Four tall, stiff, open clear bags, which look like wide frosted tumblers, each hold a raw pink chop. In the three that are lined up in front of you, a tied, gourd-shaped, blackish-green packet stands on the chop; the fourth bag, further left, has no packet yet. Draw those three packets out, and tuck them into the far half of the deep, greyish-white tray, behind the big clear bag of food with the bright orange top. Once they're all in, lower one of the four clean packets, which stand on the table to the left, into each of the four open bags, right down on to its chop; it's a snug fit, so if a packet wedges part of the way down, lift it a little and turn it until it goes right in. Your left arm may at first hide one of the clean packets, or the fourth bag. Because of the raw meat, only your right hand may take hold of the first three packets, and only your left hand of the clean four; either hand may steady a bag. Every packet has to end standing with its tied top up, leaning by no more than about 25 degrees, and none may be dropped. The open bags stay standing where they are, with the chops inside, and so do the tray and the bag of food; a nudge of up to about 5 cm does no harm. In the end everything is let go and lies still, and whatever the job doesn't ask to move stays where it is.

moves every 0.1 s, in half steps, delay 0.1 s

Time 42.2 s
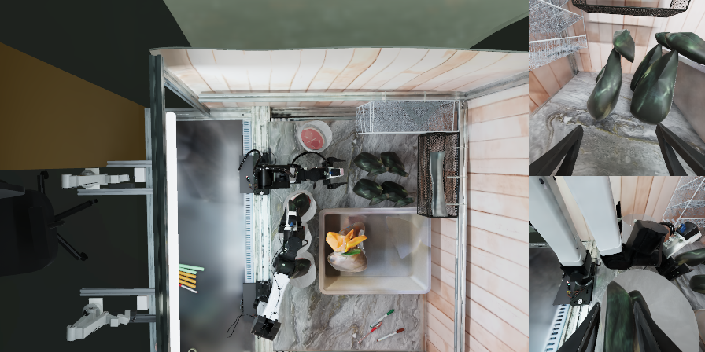C592 R522955200506545589600501493042 L585982237598520504505495400095

R502502502500502500460
R500506502500502502460
R500506500500502502476
R500506500500500502478
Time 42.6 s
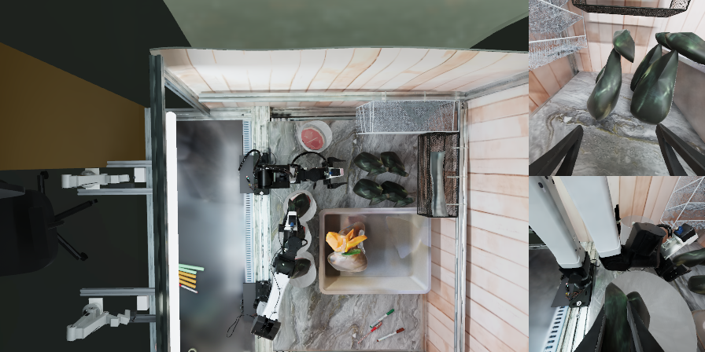C592 R522955201507544589600500492023 L585982237598520504505495400095

R500506500498500500478
R498506500498500500478
R498506500
R500506498
R500506498
R500506498
R500506498
R498506498
R500506498
R498506498
R500506498
R500504498
R500504498
R500504498
R500504498
R498484500
R498462500
R496430502
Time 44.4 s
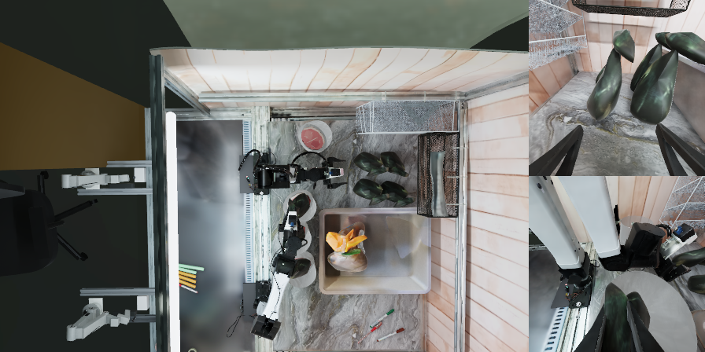C592 R522955201508544589600500491023 L585982237598520504505495400095

R494398502
R494362504
R496332504510500498490
R500354504516500496490
